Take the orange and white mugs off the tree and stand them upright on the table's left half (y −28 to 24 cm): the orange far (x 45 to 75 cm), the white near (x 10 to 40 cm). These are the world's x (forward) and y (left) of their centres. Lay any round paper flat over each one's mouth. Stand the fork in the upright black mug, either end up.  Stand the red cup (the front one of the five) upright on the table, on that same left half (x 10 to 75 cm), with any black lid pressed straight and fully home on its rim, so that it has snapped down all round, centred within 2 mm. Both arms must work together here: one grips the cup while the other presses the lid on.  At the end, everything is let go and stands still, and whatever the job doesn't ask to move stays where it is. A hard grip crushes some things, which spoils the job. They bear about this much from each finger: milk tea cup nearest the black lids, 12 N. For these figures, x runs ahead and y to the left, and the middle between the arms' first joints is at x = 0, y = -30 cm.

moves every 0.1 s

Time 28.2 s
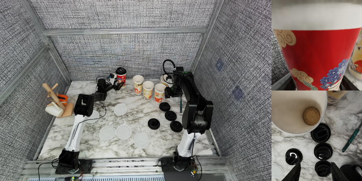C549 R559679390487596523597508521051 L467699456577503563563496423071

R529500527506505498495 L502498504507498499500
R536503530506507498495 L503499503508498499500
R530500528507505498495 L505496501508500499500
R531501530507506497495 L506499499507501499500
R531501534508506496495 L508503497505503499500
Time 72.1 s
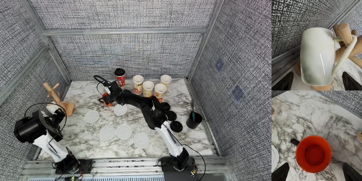C549 R447694407447565554571499571093 L353702375463530588565440547087

L499507508498503500500
L501507508498503500500
L500503507499503501500
L500504507499503501500
L501506507498503500500
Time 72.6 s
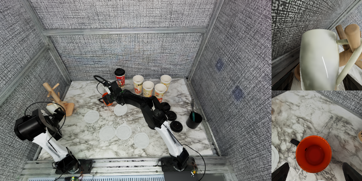C549 R447694407447565554571499571093 L351703377464530588565440547087

L501505508498503500500
L501505508498503501500
L502507508498503500500
L503509507497503500500
L503507505498502500500
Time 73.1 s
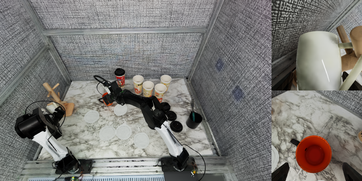C549 R447694407447565554571499571093 L350703381465529589566441546087

L503505503
L503505501
L502504500
L501503500
L501503500
L501502500
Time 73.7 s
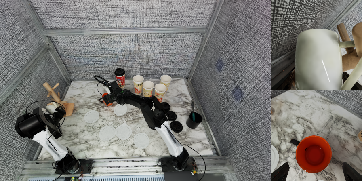C549 R447694407447565554571499571093 L351704381466530589567441546087

L501502500
L501502500
L501502500
hold
L500502499499500499483
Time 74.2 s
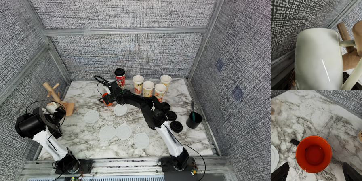C549 R447694407447565554571499571093 L351704381466530589567441546083

L500502499500500499483
L500501499500500499460
L499501499500500500460
L499501499500500499460
L500501499500500499460
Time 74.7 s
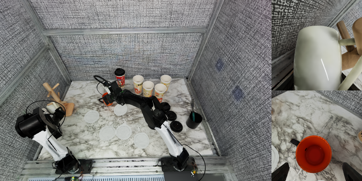C549 R447694407447565554571499571093 L351705381467531589567442545072

hold
L499495498
L497489497
L497489497
L497490497
L496490498
L496490498
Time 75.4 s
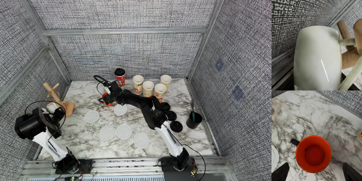C549 R447694407447565554571499571093 L351705381468533589567441546072

L496490498
L496490498
L496490499
L496490499502499502490
L496490500503498503490
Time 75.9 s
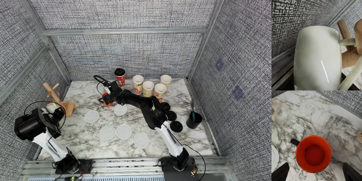C549 R447694407447565554571499571093 L351705380469534589566441546072

L496491501503498503490
L497491501503499503490
L497491501503499503490
L497491501503499503490
L498491502503499503490
L498492502503500503490
L500493502502500502490
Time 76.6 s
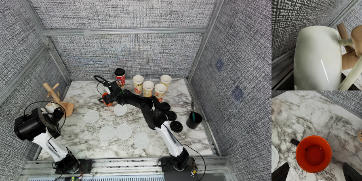C549 R447694407447565554571499571093 L350703380467533589566441546072

L501495502
L502497501
L502499501
L502501501
L502501501
L502501501
hold
L499505496498498496490
L496508492497495491490
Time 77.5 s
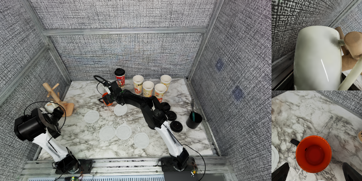C549 R447694407447565554571499571093 L350702380467531589566441546072

L498508492497493489490
L500508492496492488490
L501509492496492488490
L502510492495493487490
L503510493495493487490
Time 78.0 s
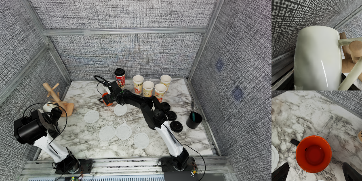C549 R447694407447565554571499571093 L349701378462535586555434551072

L504511493495493487490
L505510494495493487490
L504510493495493488490
L504510493495493488490
L503510493495493488490
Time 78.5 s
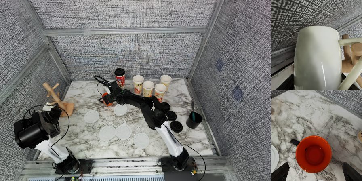C549 R447694407447565554571499571093 L350700376461541582544430556072

L504509494495492488490
L503509494495492488490
L503507495496492488490
L501505495496492488490
L500504495496492488490
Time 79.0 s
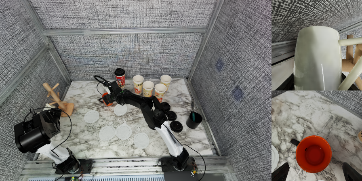C549 R447694407447565554571499571093 L352700375460547578530426560072

L500503496496492489490
L499503497496492489490
L499502498495492489490
L499501499496493489490
L500500499496494490490
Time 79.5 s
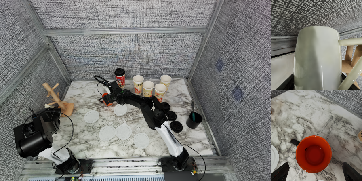C549 R447694407447565554571499571093 L353699374460552575518424562072

L500497500496497492490
L501495501497500494490
L495493497498501497490
L491493495
L489494493498500498490
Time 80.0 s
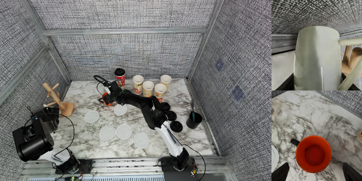C549 R447694407447565554571499571093 L353697372461555574513424564072

L491496495
L493495498499501499490
L493494499499501500490
L491494498
L490493498499499501490
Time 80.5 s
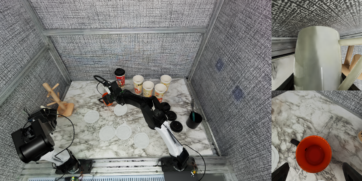C549 R447694407447565554571499571093 L350697370459555573511424564072

L490492499
L491492499500499501490
L492493500
L494494501
L495495502
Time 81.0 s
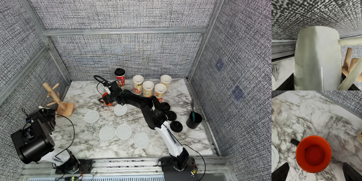C549 R447694407447565554571499571093 L349696369458555572511424564072

L495495502
L495495502
L496496502
L499498502
hold
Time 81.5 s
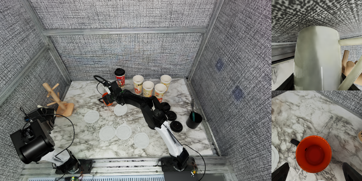C549 R447694407447565554571499571093 L347694369457554573512424564072

L501502500
L501502500
hold
hold
hold
R508493497497495504500 L503499494501502501490
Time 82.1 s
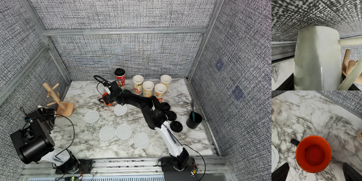C549 R447694407447565554570499571093 L348695369458555572512424564072

R517487494494489509500 L506498489502504501490
R528479489493486511500 L509498485503506502490
R533467490495486513500 L513501483503508502490
R530462488497485513500 L516505485503509501490
R525462482498484513500 L518504486504511502490
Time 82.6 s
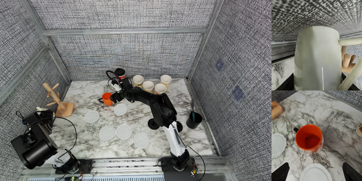C549 R461688404434564541562514578093 L349693364461551577517422561072

R524468478497484511500 L520499487505512503490
R525473475496484510500 L521496487506512504490
R527473475496485510500 L525493488507514504490
R528473472495485509500 L529492487507515504490
R528474470494485509500 L531493487507516504490
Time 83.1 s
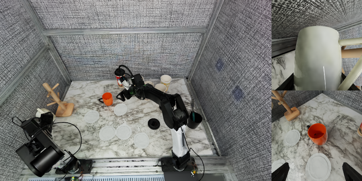C549 R473677398422556528548524584093 L354688359468543585528419551072

R524472467493484509500 L537492487507518503490
R522472463492483509500 L543494487507519502490
R521474462492483509500 L548496486506520501490
R516474459491482509500 L552497488506521501490
R511474458490482510500 L554497489506521500490
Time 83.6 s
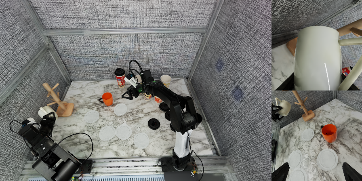C549 R482665389413547513531533589093 L366679354481529594545418535072

R506474458490483510500 L554499490505521499490
R499472460491483510500 L554500491504521498490
R494469463492483511500 L554501493504520497490
R490467465492484511500 L555502493503520497490
R492474473494488509500 L541509495501515495490
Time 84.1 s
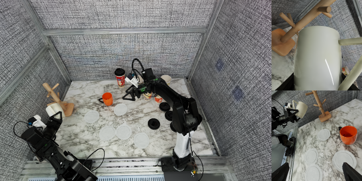C549 R482657378408538494512544589093 L383670351499517599559421514072

R488479474493488509500 L541509497500515494490
R482480473493486509500 L542508498500515495490
R477478471492485511500 L548507498501517495490
R481482477493488509500 L538509498500513494490
R481491482492488508500 L535508500500512494490
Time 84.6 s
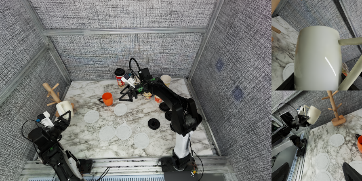C549 R476650370406528481496548588093 L399664351517509598565424496072

R481495486491488508500 L536509502499512494490
R477497487491487509500 L540507503500513496490
R481499490492489507500 L527508502499508496490
R488499494494493505500 L523508505499506497490
R494499497495495503500 L524507507500506498490
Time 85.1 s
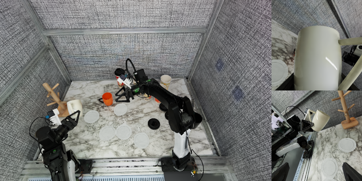C549 R470649367407520470484552584093 L414662351536505593563425479072

R496499498496496502500 L533504508502509500490
R496501498496497501500 L536501509505510501490
R497502499496497501500 L533499512507508502490
R497504498496498500500 L528500514506506502490
R498503498497498500500 L528499515508507503490
